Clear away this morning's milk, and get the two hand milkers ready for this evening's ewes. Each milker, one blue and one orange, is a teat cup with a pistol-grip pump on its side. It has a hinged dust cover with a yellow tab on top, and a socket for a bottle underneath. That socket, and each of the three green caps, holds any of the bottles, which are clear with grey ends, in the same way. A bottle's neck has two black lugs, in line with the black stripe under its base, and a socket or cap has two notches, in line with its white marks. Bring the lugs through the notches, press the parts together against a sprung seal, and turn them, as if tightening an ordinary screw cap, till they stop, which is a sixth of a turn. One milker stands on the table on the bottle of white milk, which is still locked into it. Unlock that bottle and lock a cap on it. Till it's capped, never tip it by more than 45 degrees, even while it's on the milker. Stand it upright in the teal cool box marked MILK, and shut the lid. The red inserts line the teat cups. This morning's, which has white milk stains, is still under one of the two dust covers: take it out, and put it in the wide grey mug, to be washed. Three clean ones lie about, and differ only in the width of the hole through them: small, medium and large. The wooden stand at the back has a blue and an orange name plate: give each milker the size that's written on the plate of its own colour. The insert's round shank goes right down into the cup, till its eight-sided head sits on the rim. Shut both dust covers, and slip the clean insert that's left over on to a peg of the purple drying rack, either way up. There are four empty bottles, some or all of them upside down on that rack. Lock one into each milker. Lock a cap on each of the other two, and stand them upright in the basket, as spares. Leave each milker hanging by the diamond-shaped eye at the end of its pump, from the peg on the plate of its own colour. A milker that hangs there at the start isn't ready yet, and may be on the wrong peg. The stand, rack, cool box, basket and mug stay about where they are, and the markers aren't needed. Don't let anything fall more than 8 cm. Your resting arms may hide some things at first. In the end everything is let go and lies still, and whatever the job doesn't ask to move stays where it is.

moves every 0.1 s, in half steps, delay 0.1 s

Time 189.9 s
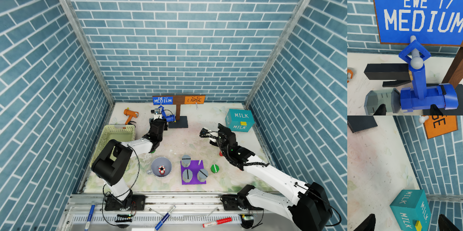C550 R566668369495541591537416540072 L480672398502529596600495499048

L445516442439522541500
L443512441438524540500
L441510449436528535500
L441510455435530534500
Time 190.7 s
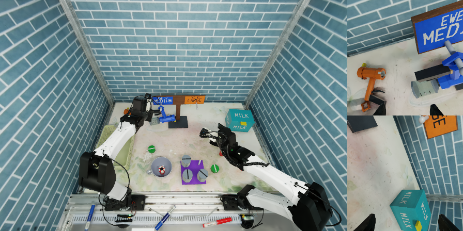C550 R566668369495541591537416540072 L461656400506559580596518480048

L459566501449516509500
L451558513455514506500
L446560517458510503500
L449564517459510501500
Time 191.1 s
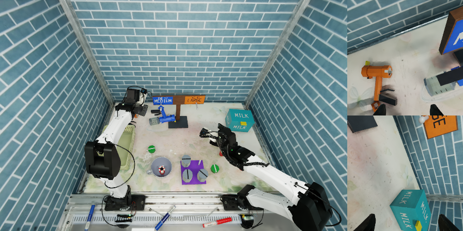C550 R566668369495541591537416540072 L452658408507570571595518473048

L455572514460508500500
L456582507460508497500
L455588503460506497500
L455588500462506496500
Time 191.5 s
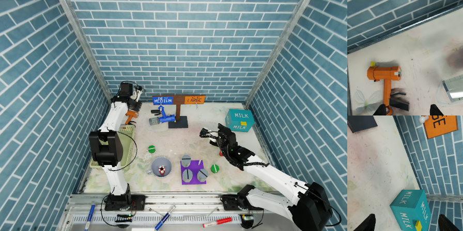C550 R566668369495541591537416540072 L443663418507576564594516470048

L456590496462506493500
L458594492462504493500
L462594487463504492500
L465600482462504490500
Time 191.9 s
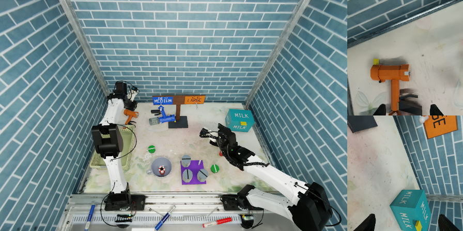C550 R566668369495541591537416540072 L433673424508581558594513468048

L465602476462504490500
L466602475463502489500
L472596469463500489500
L479586465466500489500
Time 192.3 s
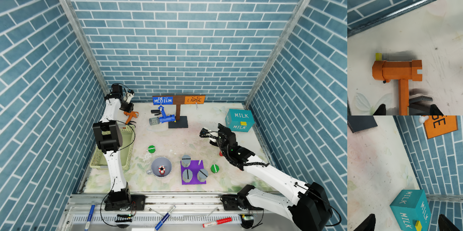C550 R566668369495541591537416540072 L424684428510585551594509467048

L487574462469500489500
L494566460470502490500
L499558462472500489500
L506552460473500490500
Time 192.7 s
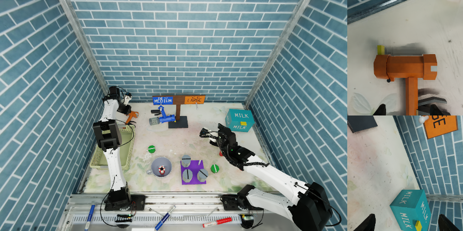C550 R566668369495541591537416540072 L419691429511588547594506468048

L507550459473500490500
L508550458473500490500
L507550459473500490500
L503552458473498490500
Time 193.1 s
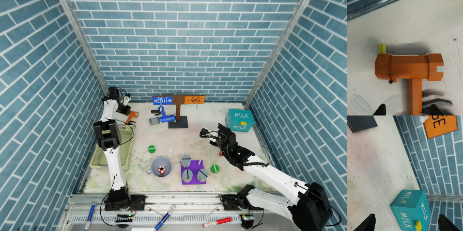C550 R566668369495541591537416540072 L417693429511588546595505468048

L503552458473498490500
L507548456475498492500
L511542458476500490500
L517538458476500490500
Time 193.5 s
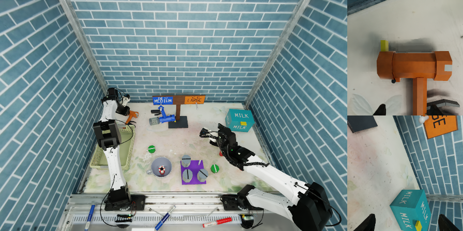C550 R566668369495541591537416540072 L415696429511589544595504469048

L517538458476500490500
L517538458477500492500
L517538458477500492500
L516536459477500492500
L513534462479500493500
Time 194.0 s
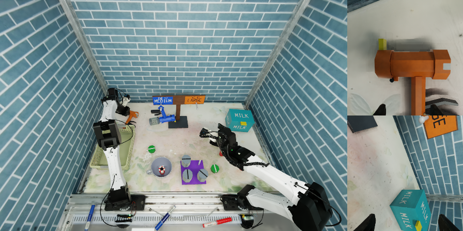C550 R566668369495541591537416540072 L416696428512589543595502468048

L511530469483500494500
L507518479489498497500
L504506487494498497500
L501498496
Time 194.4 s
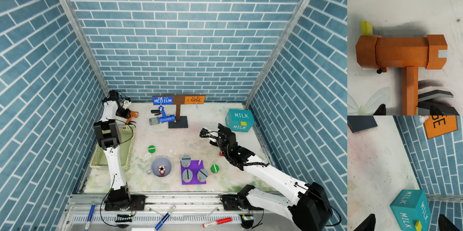C550 R566668369495541591537416540072 L417701424515592535595497468048

L501496501
L500494503
L500494503
L500494503
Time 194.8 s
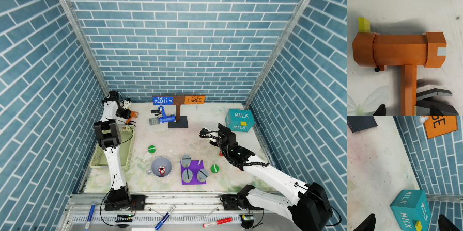C550 R566668369495541591537416540072 L417701424515593535595497468048

L500494503
L500494503
L500494503
L500496503
L500496503
L500496503
L500496503
L500496503
L499496501
L499496501
L504500507501502501500
L508506511503502503500
L508518517
L504532521
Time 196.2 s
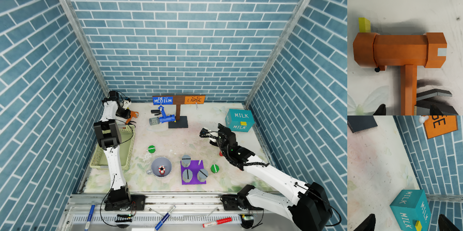C550 R566668369495541591537416540072 L417701424515592535595497469048

L507546518
L508556517
L507556513
L504548507
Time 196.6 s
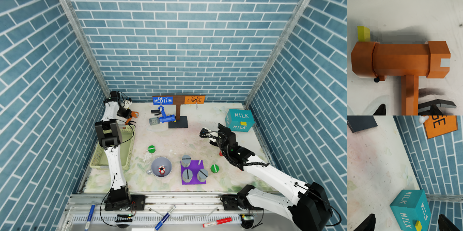C550 R566668369495541591537416540072 L418704427515592537595498468048

L501542504
L501540504
L503542506
L504546504494500500500
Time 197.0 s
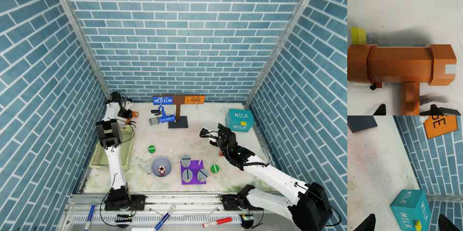C550 R566668369495541591537416540072 L418706428515591538595498468048

L506546500493500501500
L504542499493500501500
L503532500
L501526501
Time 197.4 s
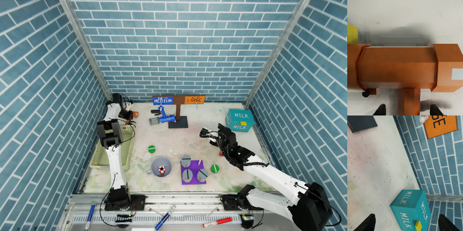C550 R566668369495541591537416540072 L419709428515592536595497468048

L501524501
L500524500
L500524500
L500524500
L500522500
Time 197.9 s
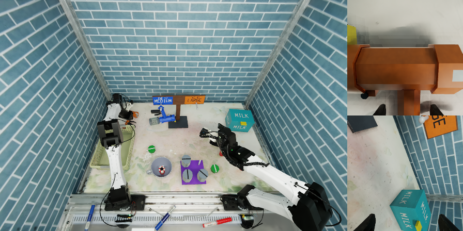C550 R566668369495541591537416540072 L419711428515592536595497468048

L499512501
hold
L497496500
L497496500
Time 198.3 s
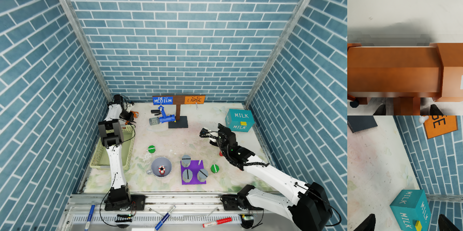C550 R566668369495541591537416540072 L420713428515593535595497468048

L497496500
L499496501
hold
hold
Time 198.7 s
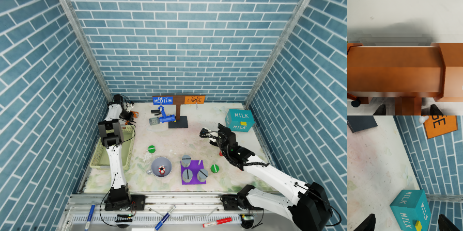C550 R566668369495541591537416540072 L419713428514593535595497469048

hold
hold
L501498499499500499460
L501500499499500499460
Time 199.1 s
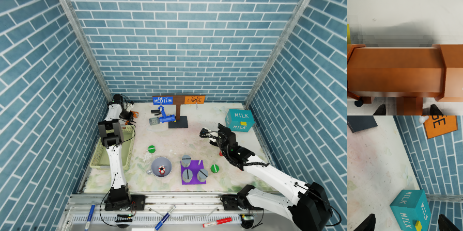C550 R566668369495541591537416540072 L419712428514593535595498469039

L500502497499500499470
L501502499499500499478
L501502499499500499478
L501502499499500499478
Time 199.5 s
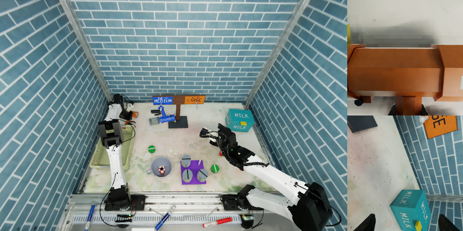C550 R566668369495541591537416540072 L419712428514593535595498469023

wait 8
L501490501503500500490
L500480503506502500490
L500452506510502501490
L499426510516502501490
L499396513523502503490
L499366516528502506490
L503340514531504506490
L501352516531504506490
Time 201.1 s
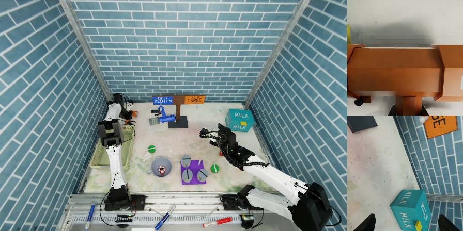C550 R566668369495541591537416540072 L419709428514592536595498469023

L501352510531506506490
L503356497528518506490
L503352483524528507490
L504348465523540508490
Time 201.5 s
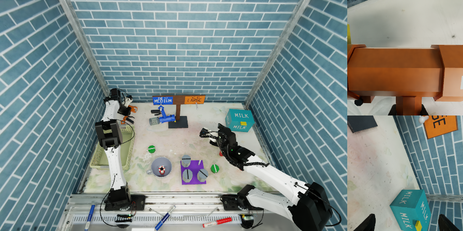C550 R566668369495541591537416540072 L420696428514590542594501466023

L503344452524550510490
L501358434524550510490
L504376419523550508490
L508404426520542508490
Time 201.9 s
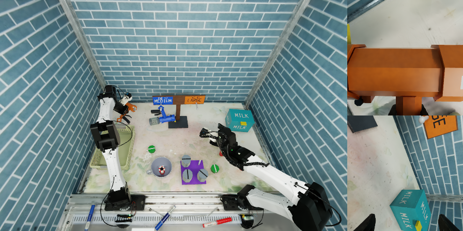C550 R566668369495541591537416540072 L420684421521589541586504449023

L518428425516540507490
L524448425514540506490
L525456418511538506490
L531454418513536504490
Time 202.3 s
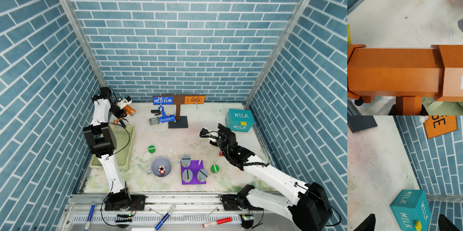C550 R566668369495541591537416540072 L423680409527589536576504435023

L537452421516536504490
L544456422516536504490
L551462426516536504490
L557470429514534503490
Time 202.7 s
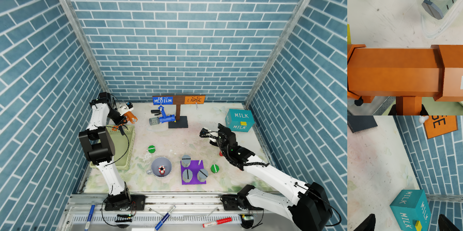C550 R566668369495541591537416540072 L428679395531590530566503425023

L558474434513532501490
L568478441513534501490
L575482445513534501490
L574484449513532501490
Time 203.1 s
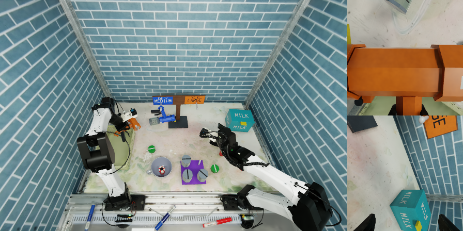C550 R566668369495541591537416540072 L436680384533591524555502416023

L578488453511530500490
L581490459511530500490
L579492463511528500490
L583494467511528500490
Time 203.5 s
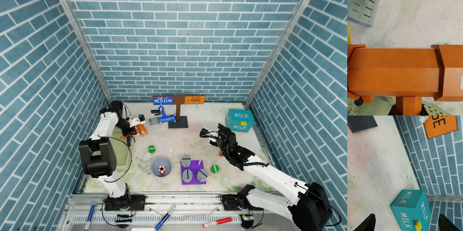C550 R566668369495541591537416540072 L448682376536592518542501409023

L582496472511528500490
L581496476511526500490
L582500480510526501490
L582502486508526500490
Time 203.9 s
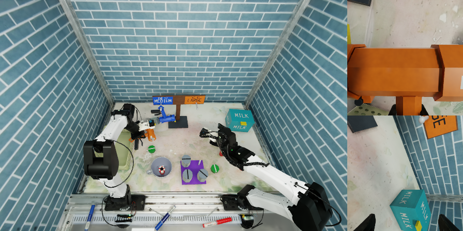C550 R566668369495541591537416540072 L463685371538592511528500404023

L581504487508524500490
L579510491507524501490
L579520497503526503490
L579526500500526503490
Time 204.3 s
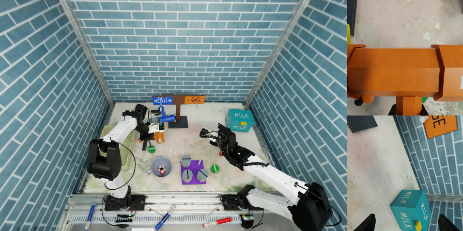C550 R566668369495541591537416540072 L477686369540591506512501401023

L578526510503528503490
L579516517507530501490
L576512520508530500490
L576518523508532500490
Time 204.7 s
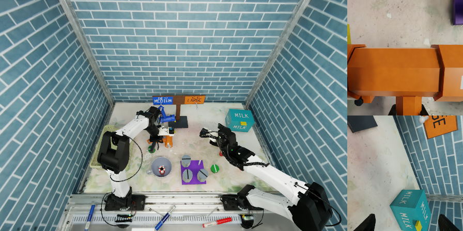C550 R566668369495541591537416540072 L491693368538592496498496400023

L572524524508532500490
L566526524507530499490
L559532525508526497490
L551532525508520497490
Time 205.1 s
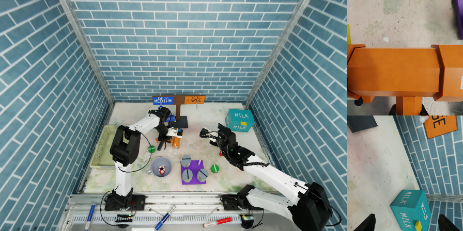C550 R566668369495541591537416540072 L503700371536593490484495401023

L547530524508516497490
L533514518510512496490
L523510514510508496490
L514508511510506496490
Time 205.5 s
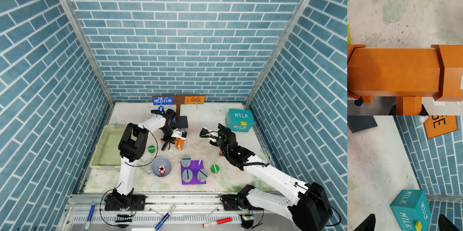C550 R566668369495541591537416540072 L509707373536593487478495403023

L513514510508506497490
L511520506504506499490
L508516500504506499490
L506512500504506499490
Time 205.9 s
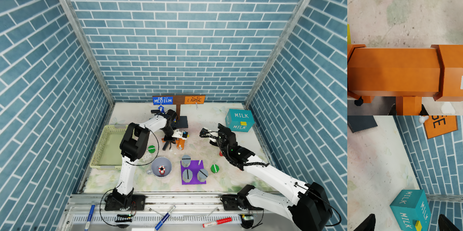C550 R566668369495541591537416540072 L510709374536593488477497403023

L504508499504506499490
L501512496503506500490
L500514492
L499514490
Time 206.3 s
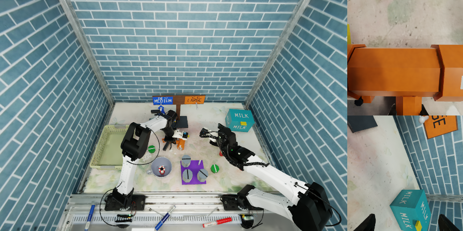C550 R566668369495541591537416540072 L511711375536592489477497403023

L499512490
L499510490
L500506492
L499504493
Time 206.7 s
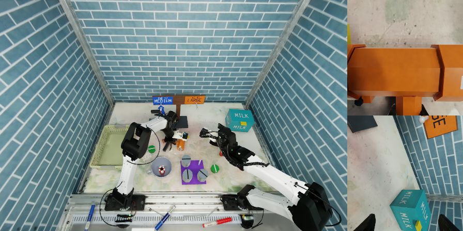C550 R566668369495541591537416540072 L511712375536592489477497403023

L500504492
L497502492
L497502492
L497502492
L499502493
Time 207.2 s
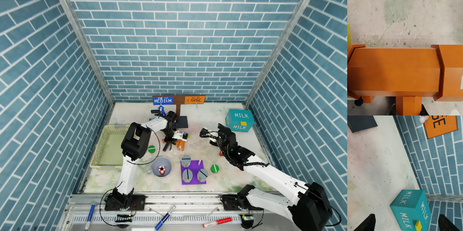C550 R566668369495541591537416540072 L511713375536592489476498403023

L499502493
L497504492500502500526
L497504492500502500526
L497502492500502500522
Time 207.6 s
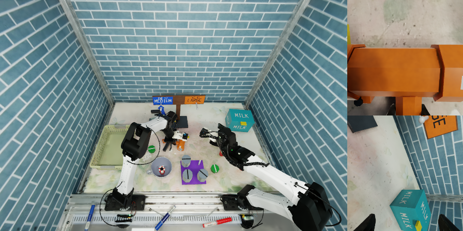C550 R566668369495541591537416540072 L511713374536592488476497403036

L499496499
L496492499500502503500
L493492496
L484482496497500506500
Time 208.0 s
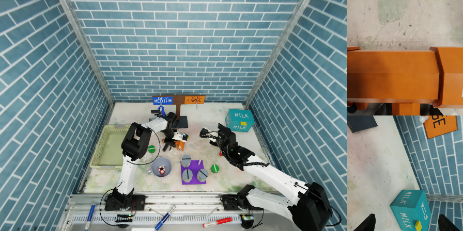C550 R566668369495541591537416540072 L511714374536592488475497403047

L477474497497498508500
L467456501500496514500
L465438507503496517500
L470426513510496524500
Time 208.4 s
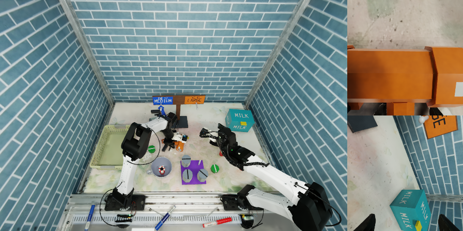C550 R566668369495541591537416540072 L509713372532593485474493404047

L477422517514494528500
L490432513516496530500
L500444506513496530500
L507456501510498521500
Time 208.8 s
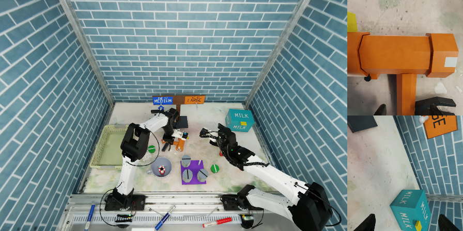C550 R566668369495541591537416540072 L507705374521597490474496403047

L506468503507496516500
L499480504504494510500
L496486507497458508500
L496490510492422506500
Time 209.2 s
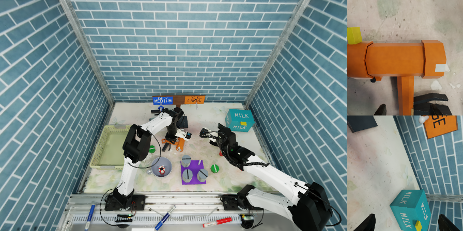C550 R566668369495541591537416540072 L509701373515599493474497404047

L497490511489392506500
L499492510486378506500
L499492510484370507500
L499492510483366506500
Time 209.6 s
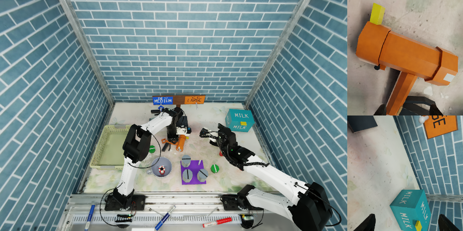C550 R566668369495541591537416540072 L507701373515599494517491402047

L499492510484364504500
L500494511484364504500
L500494511484364504500
L500494511484364504500
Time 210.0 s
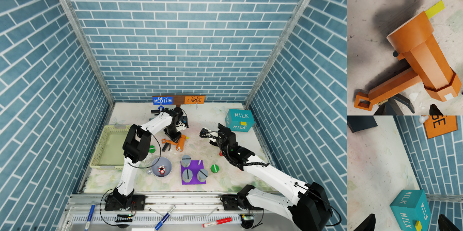C550 R566668369495541591537416540072 L506701373516599495571485431047

L500494511484362504500
L500494511484362504500
L499494513484362504500
L500494511484364504500
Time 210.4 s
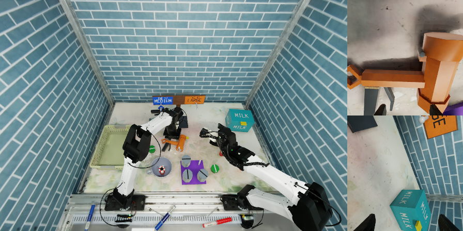C550 R566668369495541591537416540072 L504701372515599496598484486047

L500494511484364504500
L499494513484364504500
L499494513484362504500
L500494511484362504500
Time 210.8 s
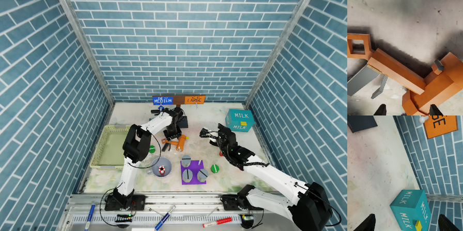C550 R566668369495541591537416540072 L504701371514599498588488547047

L500494511484362504500
L499494510484362504500
L499494510487398504500
L499494507493434504500
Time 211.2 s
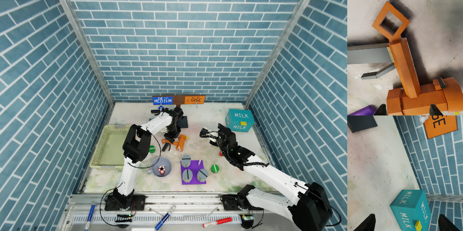C550 R566668369495541591537416540072 L505701369513599498545495589047

L499494507497464503500
L500494508500478503500
L500494508501486501500
L500494508501490501500
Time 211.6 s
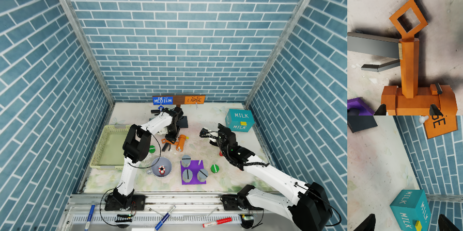C550 R566668369495541591537416540072 L505701369513599499528498596047

L500496508501494501500
L497498506
L496502501
L494506497
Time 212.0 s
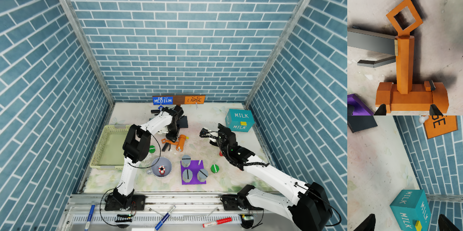C550 R566668369495541591537416540072 L506700371514599501524496597047

L496506499
L497506497
L499506499
L499504499
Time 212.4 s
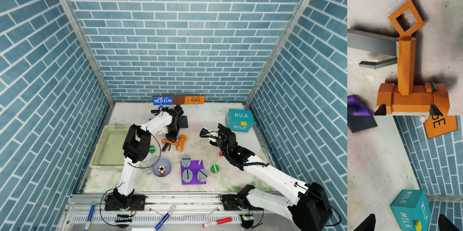C550 R566668369495541591537416540072 L505700370513599500524497597047

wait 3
L500508503
L500514506501502501500
L500528506504504501500
L501540507504504501500
